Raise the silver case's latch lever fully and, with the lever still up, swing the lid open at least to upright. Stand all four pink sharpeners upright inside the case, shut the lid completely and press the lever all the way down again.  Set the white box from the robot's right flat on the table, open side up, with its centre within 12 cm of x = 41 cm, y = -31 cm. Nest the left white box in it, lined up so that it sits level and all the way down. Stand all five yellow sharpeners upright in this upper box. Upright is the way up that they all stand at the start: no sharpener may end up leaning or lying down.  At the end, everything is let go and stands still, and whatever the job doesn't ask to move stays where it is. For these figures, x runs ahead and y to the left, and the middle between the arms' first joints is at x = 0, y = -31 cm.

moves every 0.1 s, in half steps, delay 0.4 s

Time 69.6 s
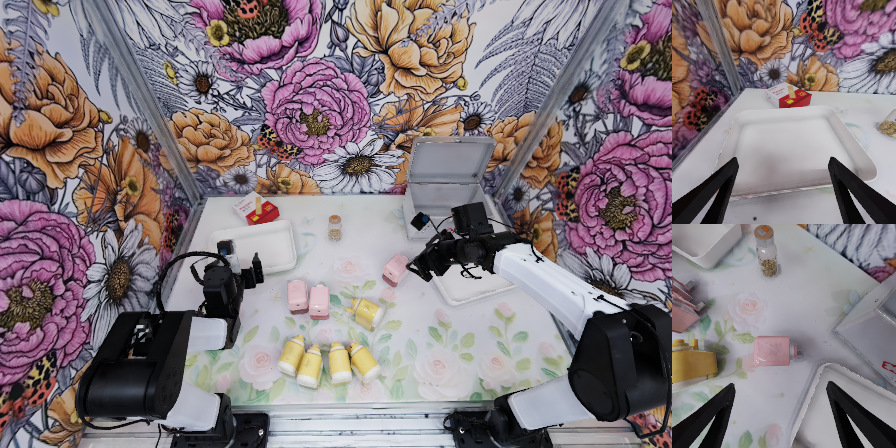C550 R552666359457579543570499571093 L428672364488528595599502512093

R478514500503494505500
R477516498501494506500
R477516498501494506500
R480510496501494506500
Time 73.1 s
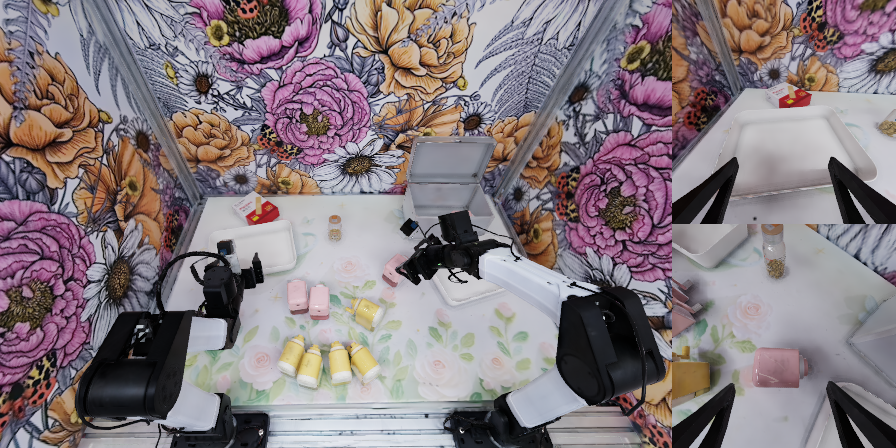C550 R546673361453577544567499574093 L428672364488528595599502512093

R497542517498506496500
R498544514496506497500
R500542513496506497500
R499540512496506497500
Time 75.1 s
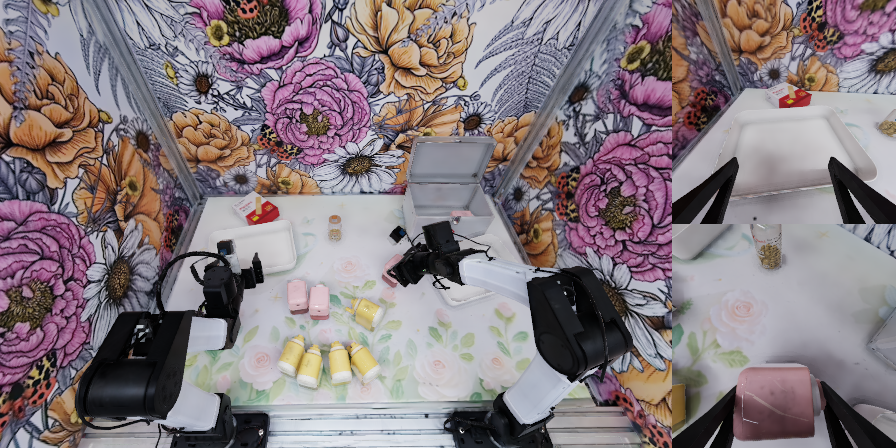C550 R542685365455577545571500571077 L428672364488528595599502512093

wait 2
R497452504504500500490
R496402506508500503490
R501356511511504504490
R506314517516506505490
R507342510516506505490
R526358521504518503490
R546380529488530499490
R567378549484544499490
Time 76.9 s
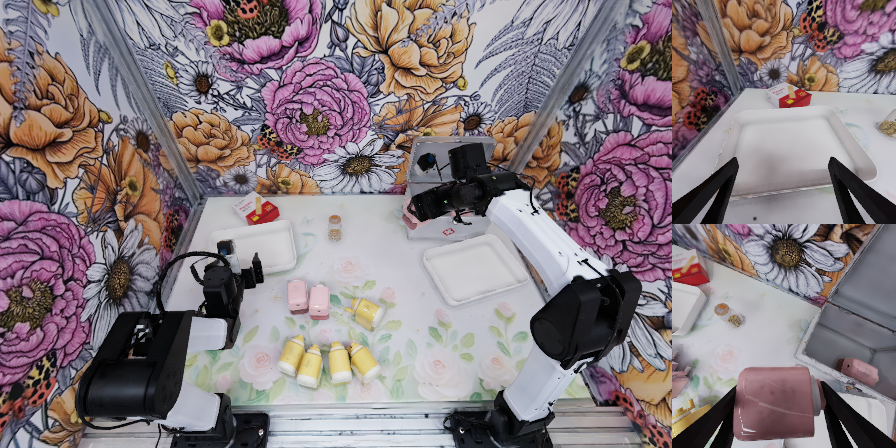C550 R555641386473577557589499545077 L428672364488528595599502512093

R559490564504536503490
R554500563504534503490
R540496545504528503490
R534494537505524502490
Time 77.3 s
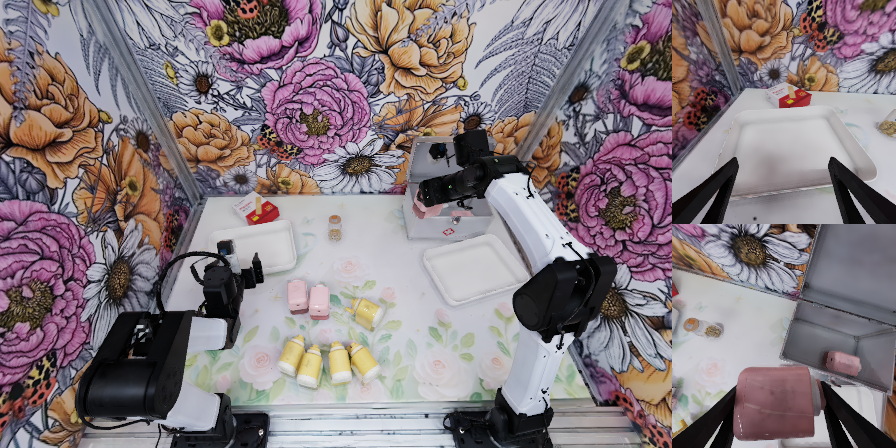C550 R564641395483580557596500529077 L428672364488528595599502512093

R530490532505522502490
R527486536507520501490
R524482526507516501490
R524486517504514500490
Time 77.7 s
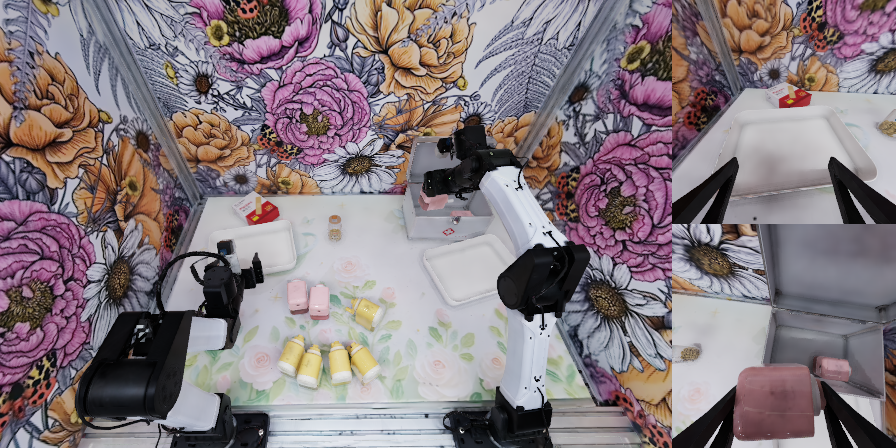C550 R571646405491581558599500515077 L428672364488528595599502512093

R521484512504512500490
R520480517507512501490
R519480515507512501490
R519482515507512501490
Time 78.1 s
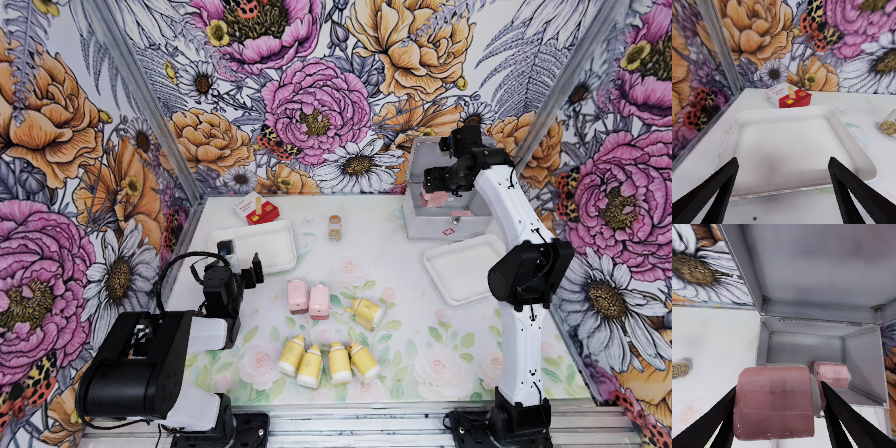C550 R573649411496581559600500508077 L428672364488528595599502512093

R521482514507510501490
R519480515507510501490
R518478513507510501490
R515474508506508499490
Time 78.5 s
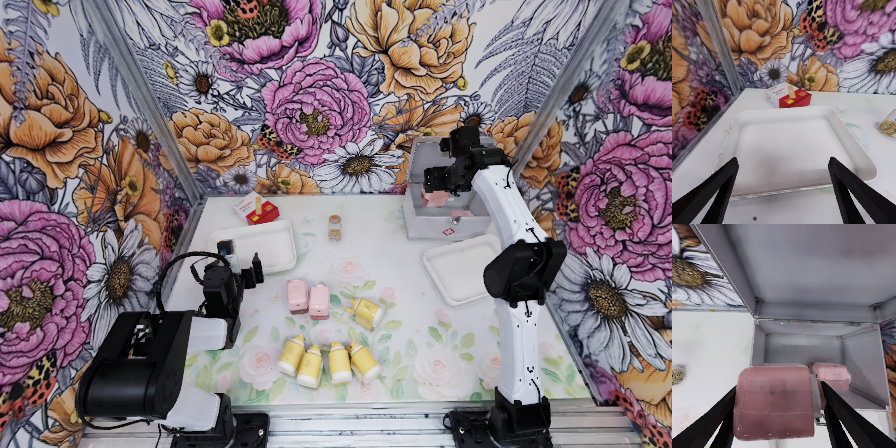C550 R574650413498581559600500504077 L428672364488528595599502512093

R513474500506506499490
R513472498506506499490
R511472499506506499490
R511464499507504501490
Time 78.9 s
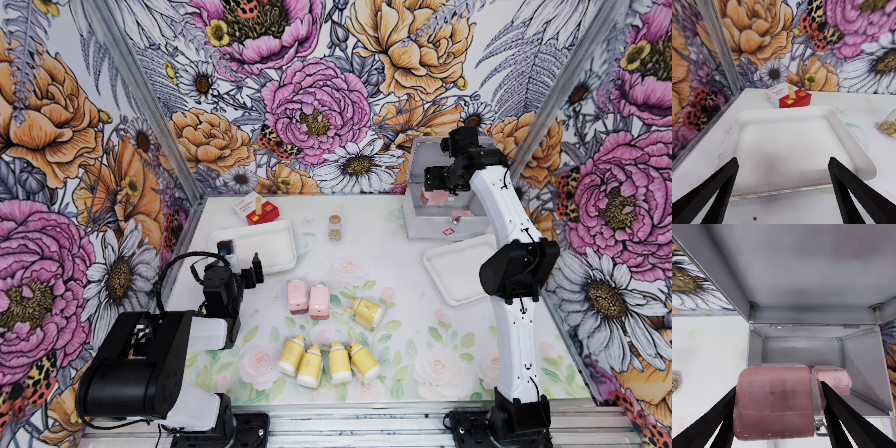C550 R575652416499581559600500501077 L428672364488528595599502512093

R509464500507504501490
R506468499507502501490
R504482498
R501490497
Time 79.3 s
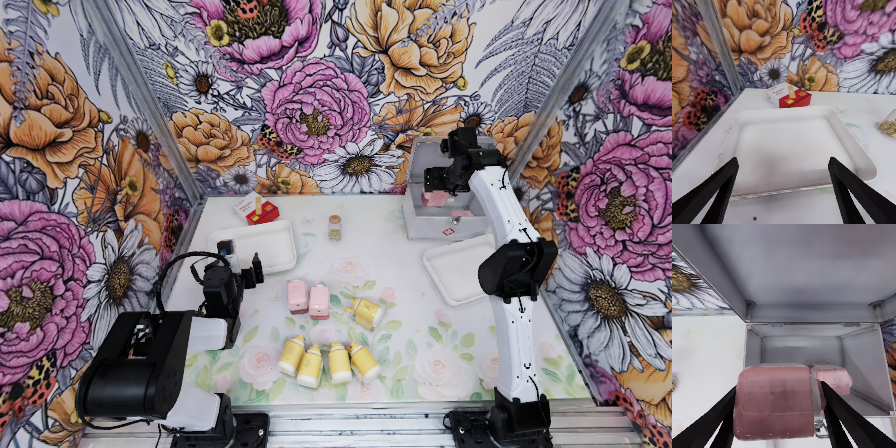C550 R576653415500581558600499500077 L428672364488528595599502512093

R499486498
R500480500
R500480500
R500482500
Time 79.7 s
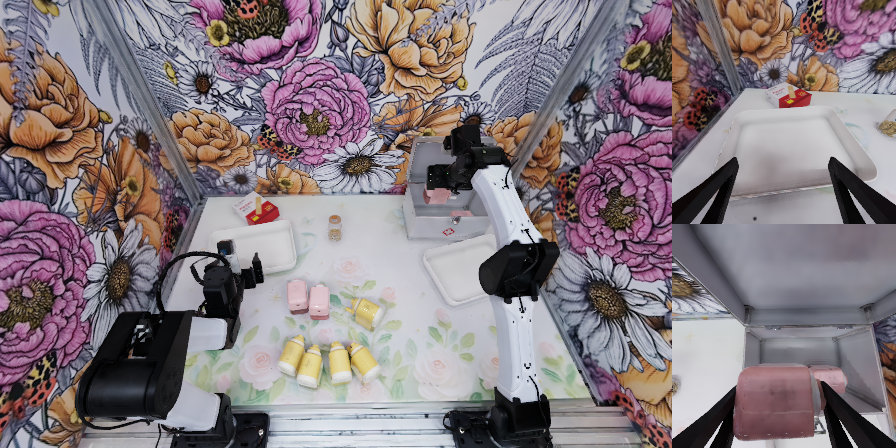C550 R577651416501580559600500499077 L428672364488528595599502512093

R500484500
R498492501
hold
R498508501
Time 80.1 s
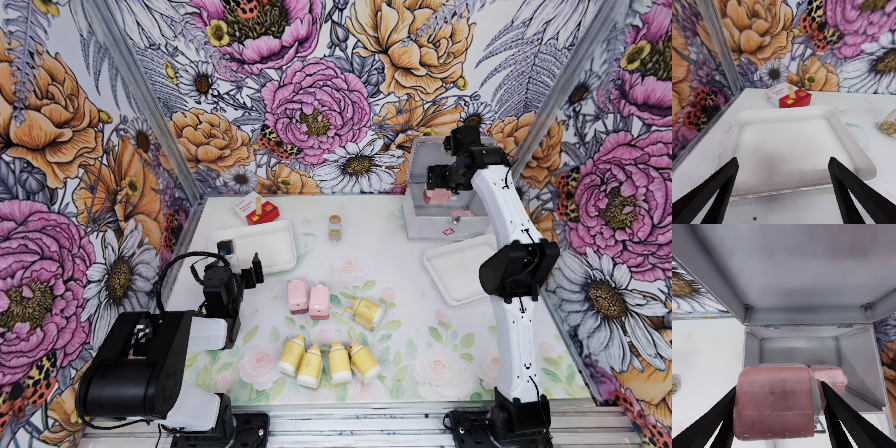C550 R577650415501580560600500499077 L428672364488528595599502512093

R498510501
R498508501
R498506501
R498506501
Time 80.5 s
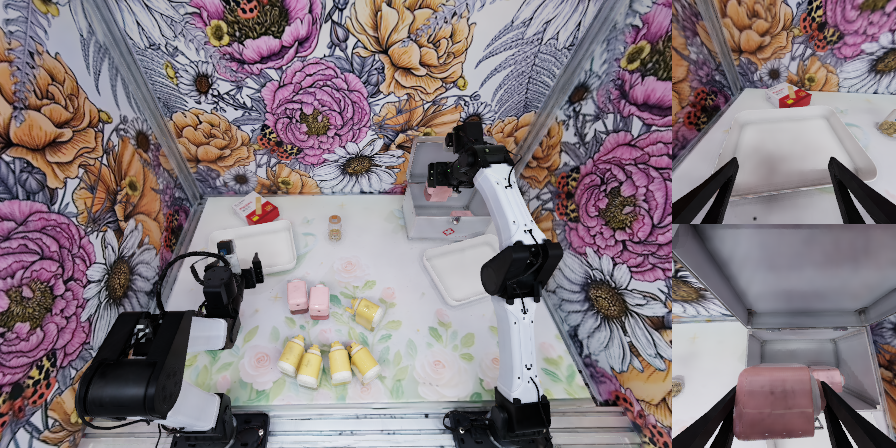C550 R577648415501579561600500499077 L428672364488528595599502512093

R498506501
R498506501
R498506501
R498506501
R500536500491500500490
R503566501485500501490
R503574501482500500490
R503604501476498501490
R502626499471498501490
R503614496473500500490
R501614493473500500490
R499610494476500501490
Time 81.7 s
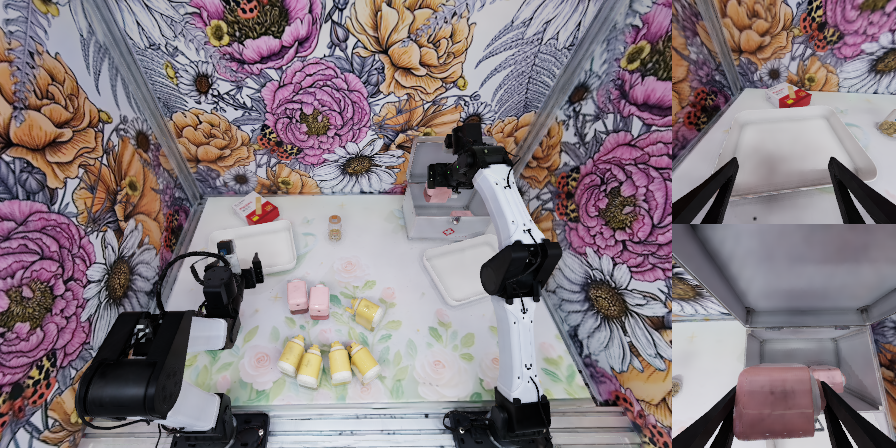C550 R577650416501580560600500499077 L428672364488528595599502512093

R498606492476498501490
R498590492480498501490
R499582494483498502490
R499574494485500501490
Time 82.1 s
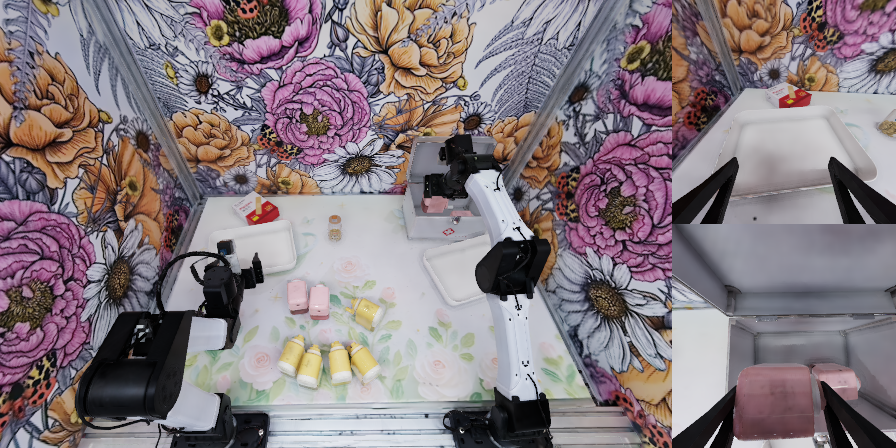C550 R578662416502585553600499498077 L428672364488528595599502512093

R501568497486500503490
R501572497486500503490
R500568496486500503490
R499558494487500502490
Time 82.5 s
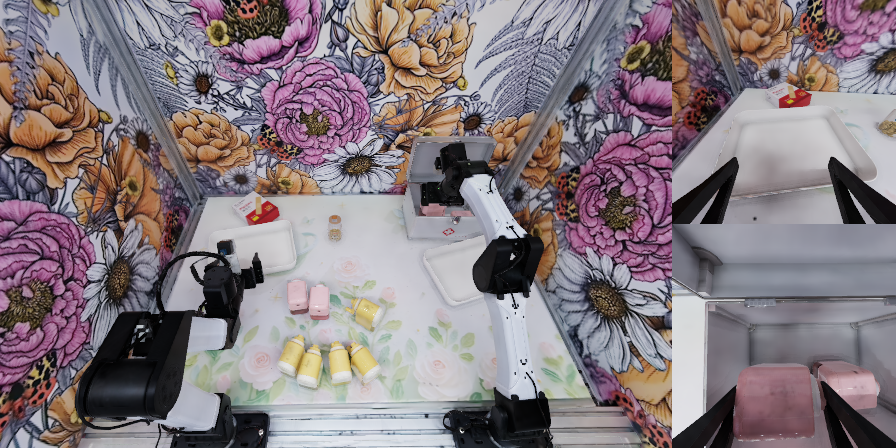C550 R578671416502588547600499499077 L428672364488528595599502512093

R500552496489500501490
R500554496489500501490
R499558494487500502490
R499556494487500502490
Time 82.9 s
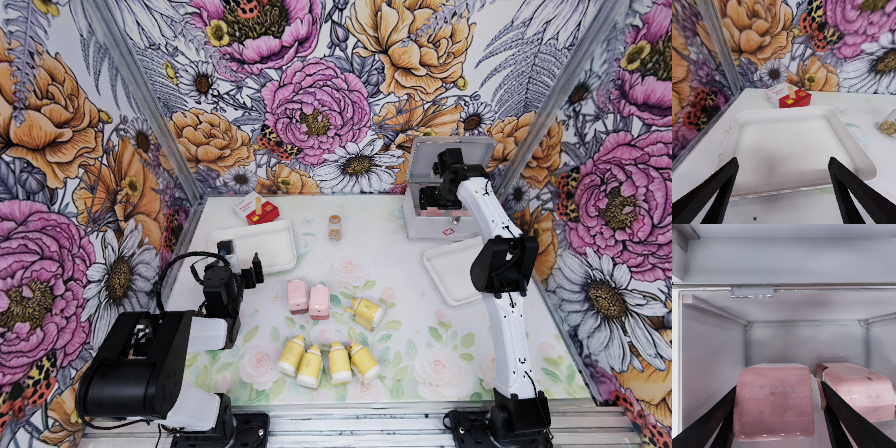C550 R578676416502589545600499499077 L428672364488528595599502512093

R499550494489500501490
R499540494490500503490
R499534494492500502490
R499532494492500502490
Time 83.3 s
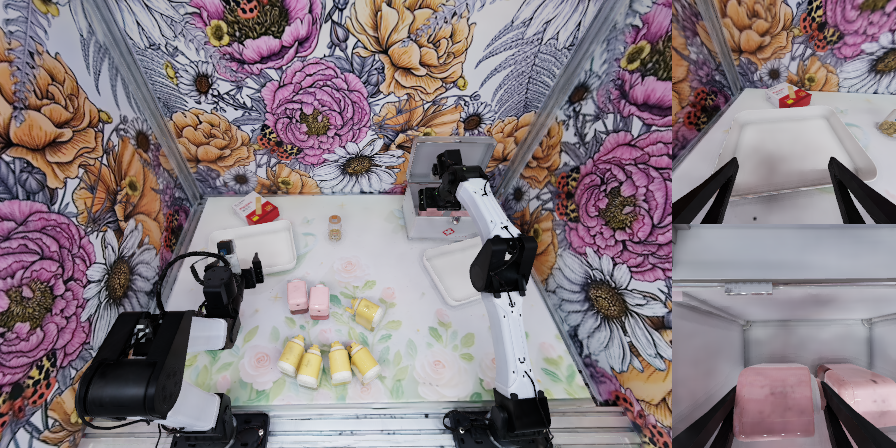C550 R578678416502590544600499499077 L428672364488528595599502512093

R499532494492500502490
R499532494492500502490
R500524496494500501490
R500510496
R500502496
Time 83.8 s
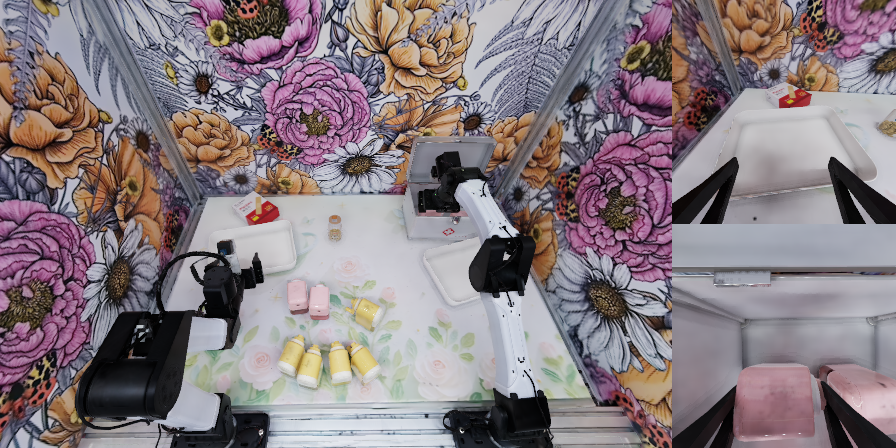C550 R578680416502590543600499499077 L428672364488528595599502512093

R500502496
R500502496
R500502496
R500502496
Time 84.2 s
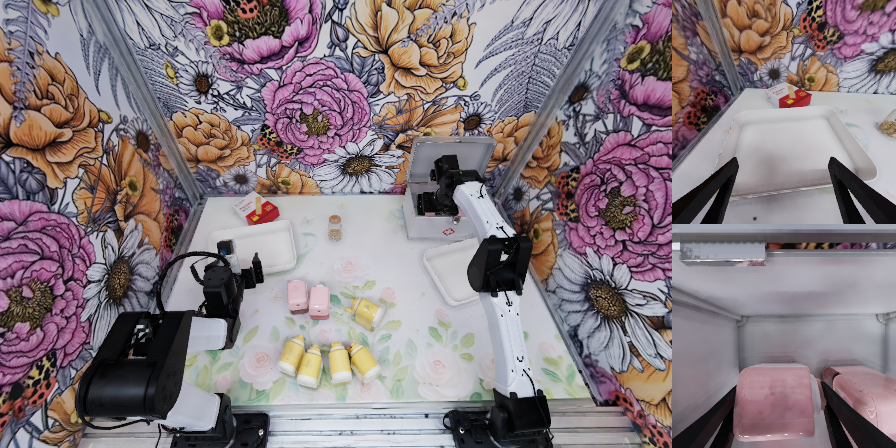C550 R578683416501591541600499499077 L428672364488528595599502512093

R500502496
R500502496
R500502496
R500502496
R500502496
R500502496
R500502496
R500502496
R500502496
R500502496
R500502496498500501514
R500502496498500501511
R500502496498500501509
R499490503
R499490503
R499490503
R499490503
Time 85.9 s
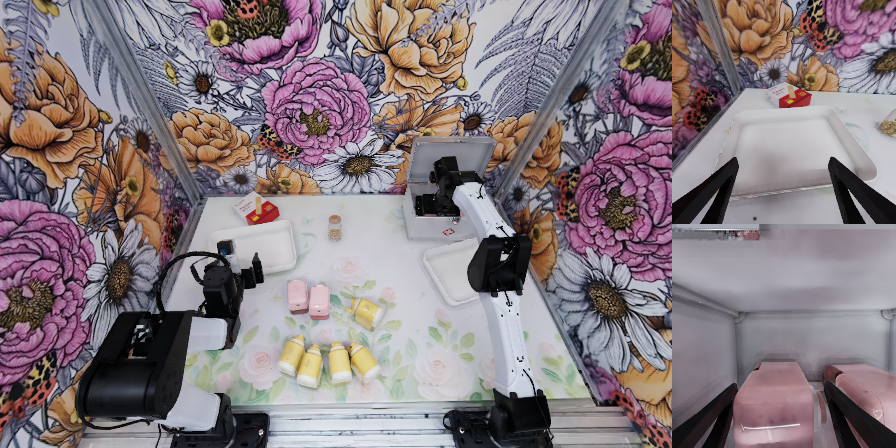C550 R578685415501592539600499499088 L428672364488528595599502512093

R499490503
R499490503
R501490502
R502492504
R502494504
R502494504
R502496504
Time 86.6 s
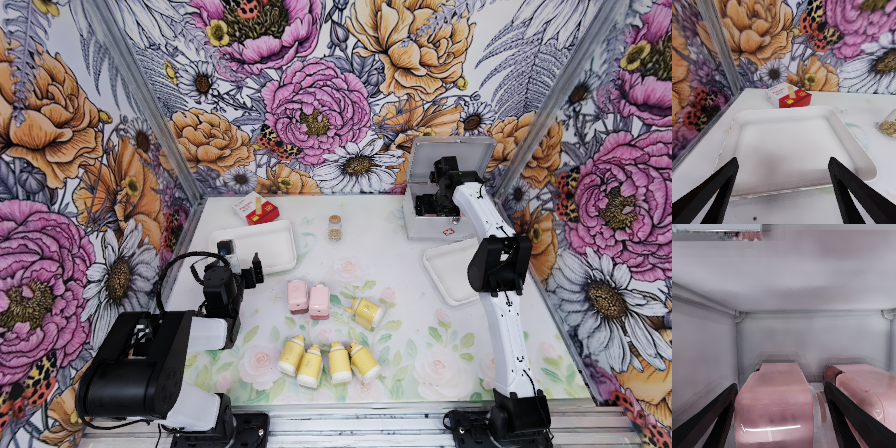C550 R578684415501592539600500499088 L428672364488528595599502512093

R502496504
R502496504
R502496504
R502496504
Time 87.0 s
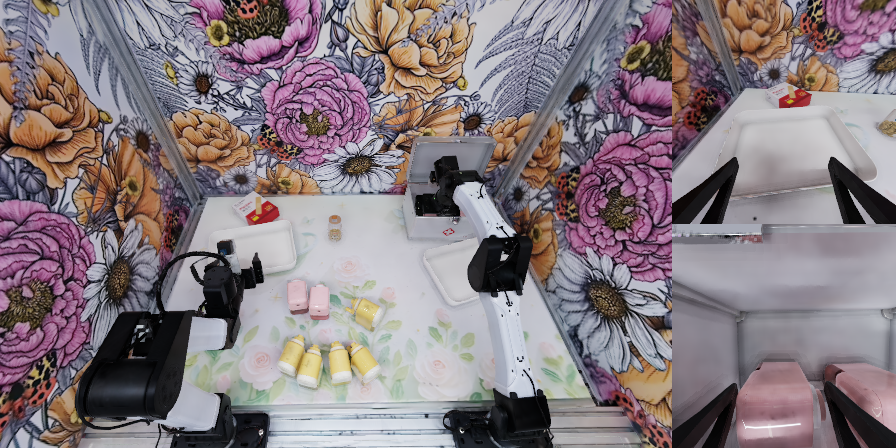C550 R578684415501592539600500499088 L428672364488528595599502512093

R502496504
R500496504
R500496504
R499496503
R499496503
R499496503
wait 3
R497450504511500499500
R498402505522500500500
R498362487525500501500
R499340471525500501500
R492348448518496500500
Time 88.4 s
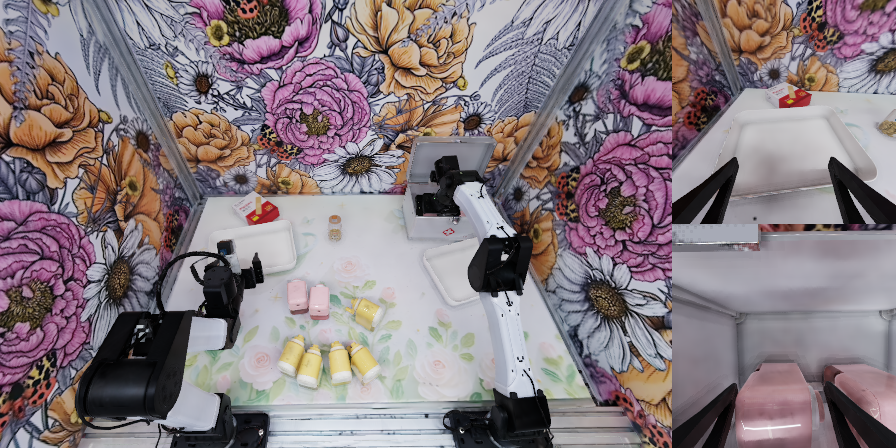C550 R578684415501592540600500499088 L428672364488528595599502512093

R488374430511494499500
R467416420504482498506
R448444419504470498506
R424482428501458497500
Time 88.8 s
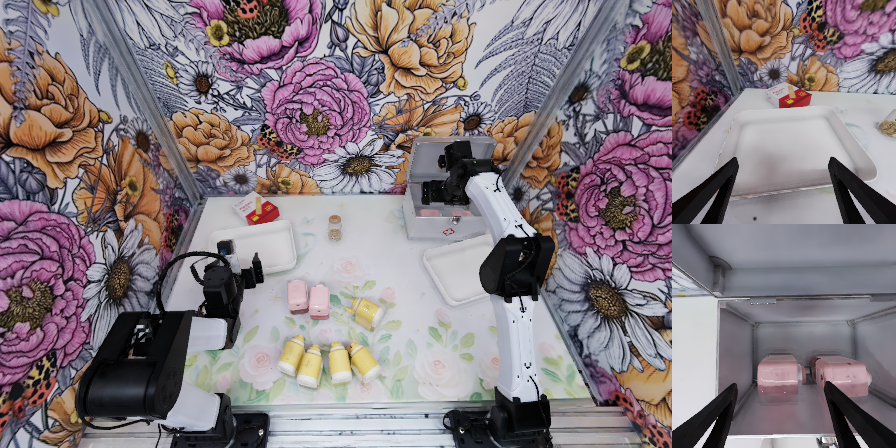C550 R578662412500586551600501499088 L428672364488528595599502512093

R411502442502450499500
R428512469502458499500
R429518470502458499500
R428518467504456500500
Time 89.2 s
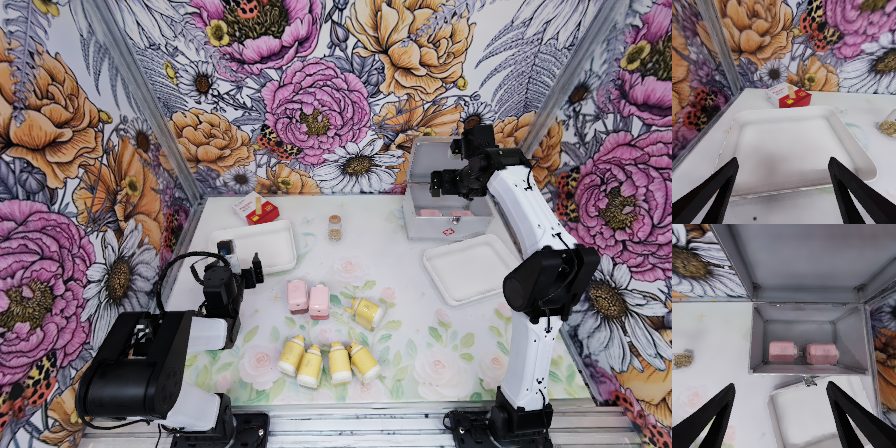C550 R576644400497583556600501505093 L428672364488528595599502512093

R437514467503462501500
R426504463505458502500
R423500462507454501500
R433508464504460500500
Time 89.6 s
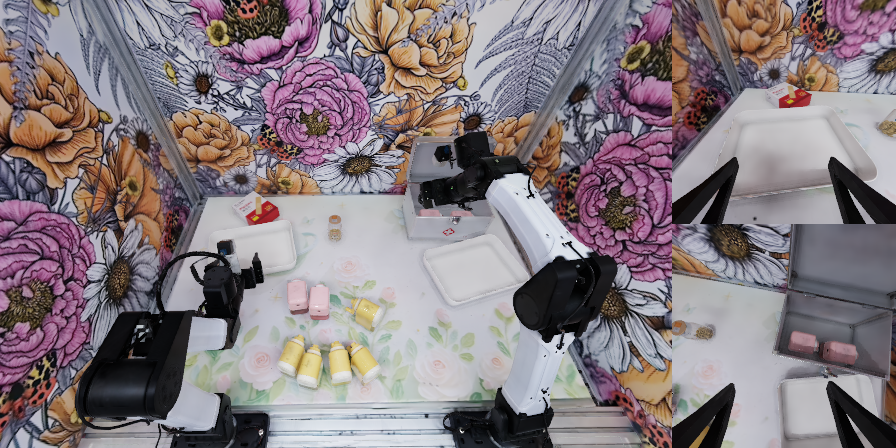C550 R565644392486583554597500524093 L428672364488528595599502512093

R428510458503458501500
R424512455503456501500
R436514461503462501500
R430512454503458501500
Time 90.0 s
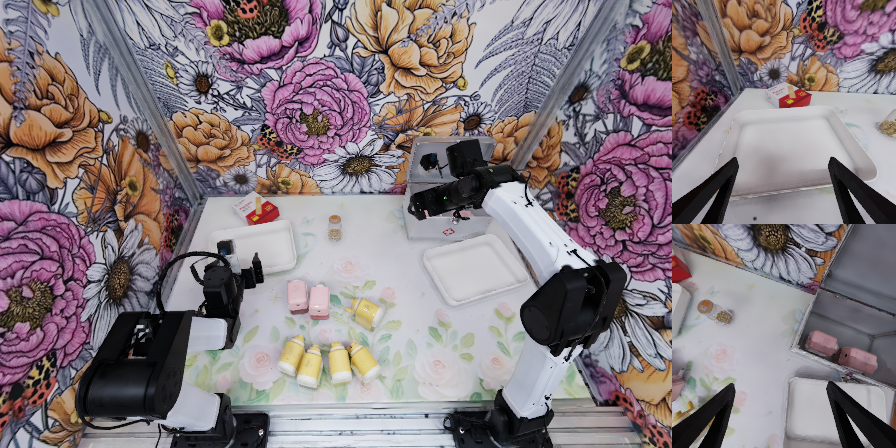C550 R556644385476582552591500542093 L428672364488528595599502512093

R427510452503454501500
R437510458503460501500
R431512452501458502500
R428516446500456500500
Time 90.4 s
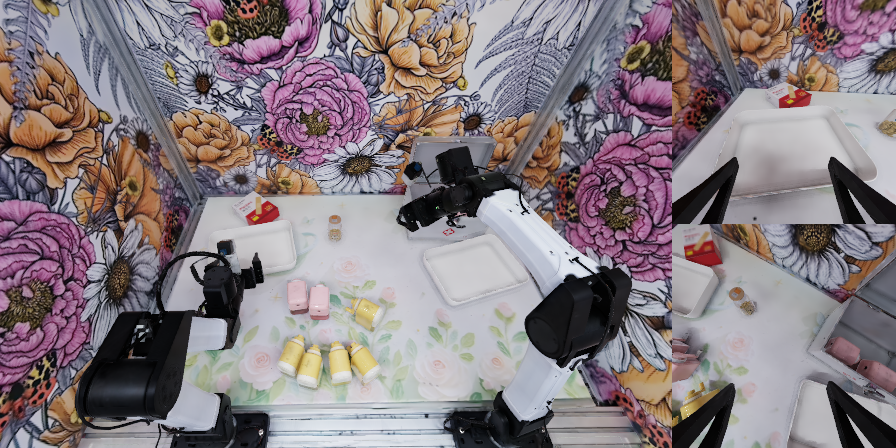C550 R546645379467581548582499557093 L428672364488528595599502512093

R438516453498462501500
R434518444496458500500
R437522436493456499500
R446524437493462499500
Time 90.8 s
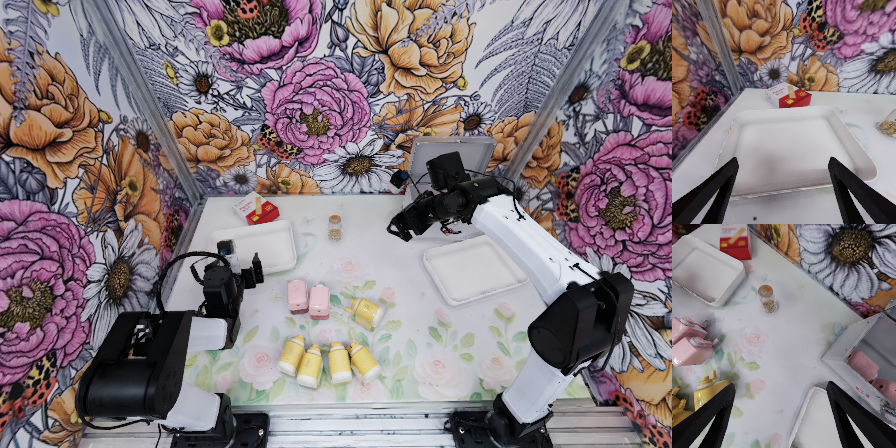C550 R538645373459580543570498571093 L428672364488528595599502512093

R437532436490458498500
R431538438490456498500
R439536450492460497500
R430532450493458499500
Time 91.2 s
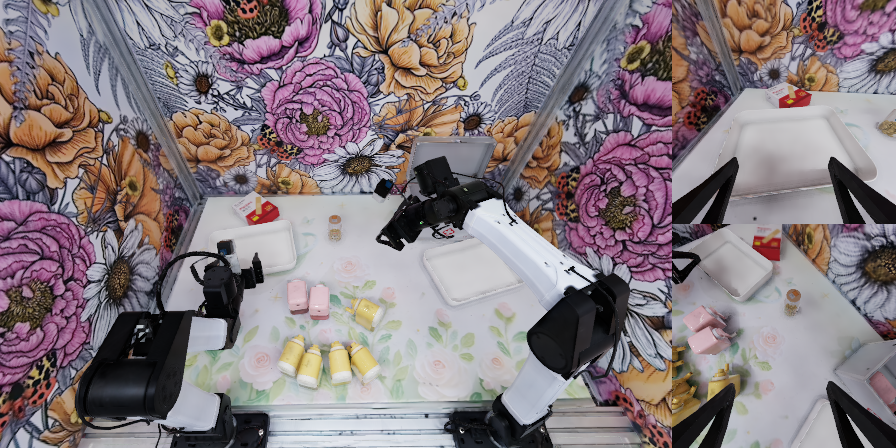C550 R528645366452580536556497583093 L428672364488528595599502512093

R426528450496456500500
R435528459493462499500
R429528453493458499500
R429530448493456499500
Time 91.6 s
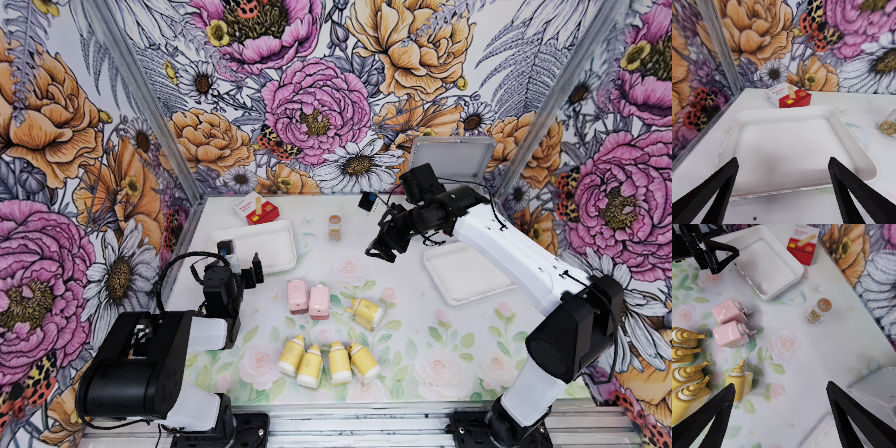C550 R519646358446580527540497592093 L428672364488528595599502512093

R443532453492462497500
R436538443492458497500
R432540440492456497500
R442538451492464497500
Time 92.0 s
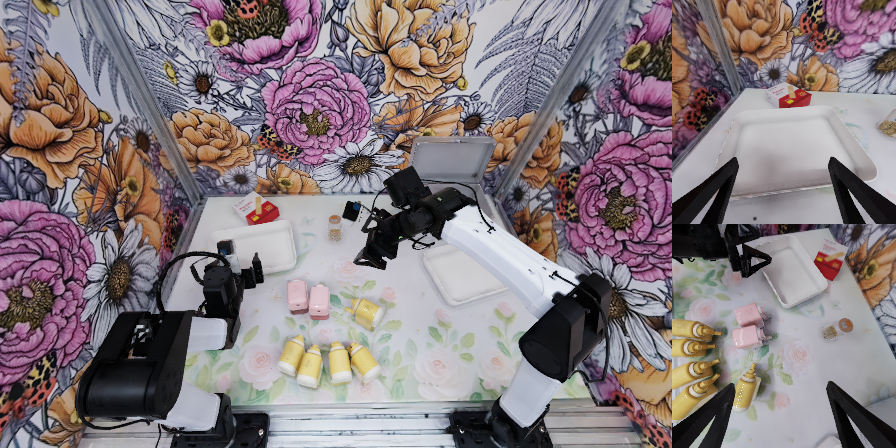C550 R510645352441579518523494597093 L428672364488528595599502512093

R446562460489470496500
R454586471488478495500
R452606475487480493500
R462600481487484493500
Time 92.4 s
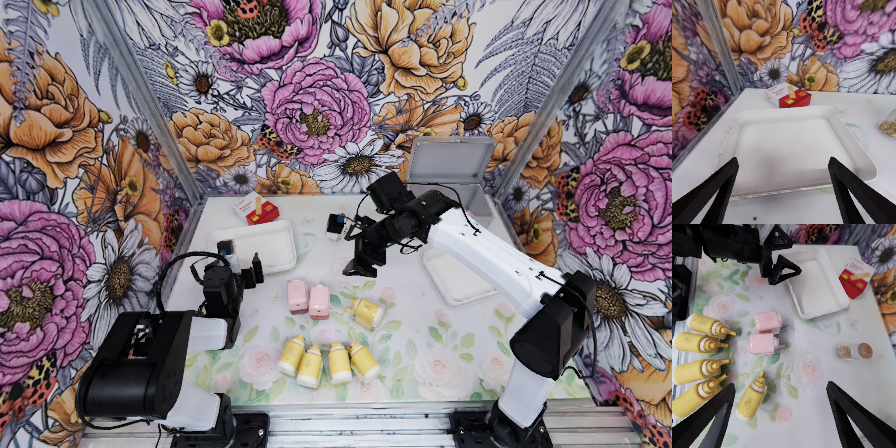C550 R501646345439579509505493600093 L428672364488528595599502512093

R466598481487488493500
R472586489491492496500
R475584490491494496500
R479574490490496494500
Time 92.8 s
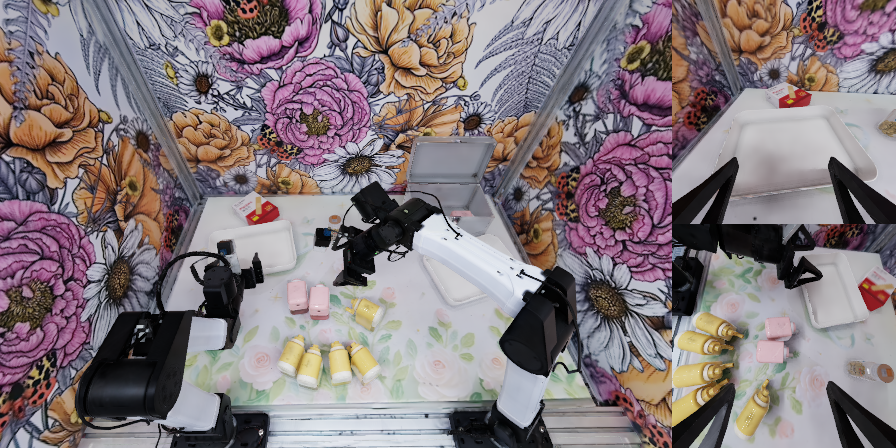C550 R495652341439579502495493600093 L428672364488528595599502512093

R482574491490496494500
R485570492489498492500
R487572491489498492500
R488574490488498490500
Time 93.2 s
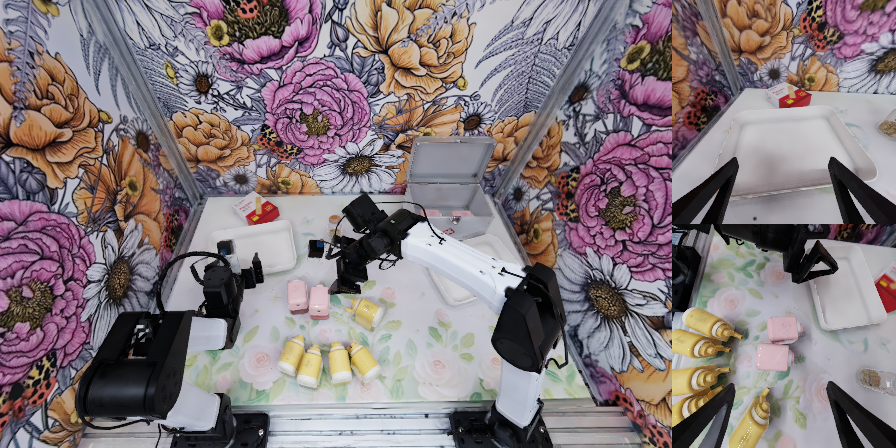C550 R492660340440580500492494600093 L428672364488528595599502512093

R490572489488498490500
R490570489488498490500
R492570488488500490500
R494570487488500490500
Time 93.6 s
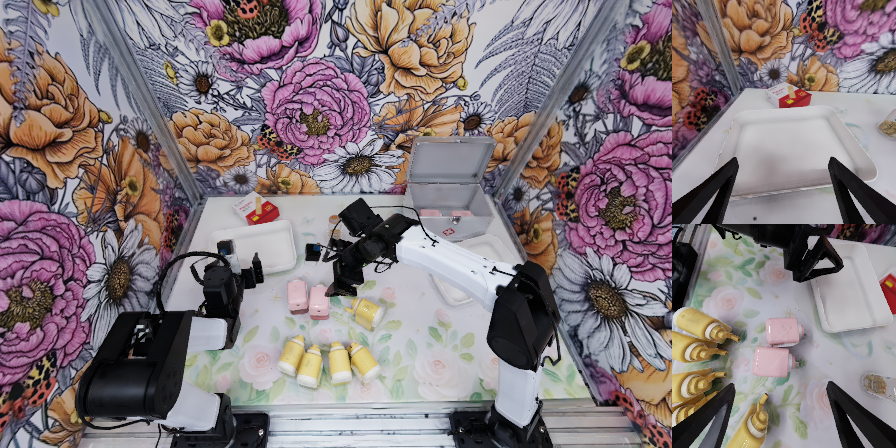C550 R490663341439580500492494599093 L428672364488528595599502512093

R496566488488500490500
R497560490488498490500
R497556490488498490500
R499554489488498490500
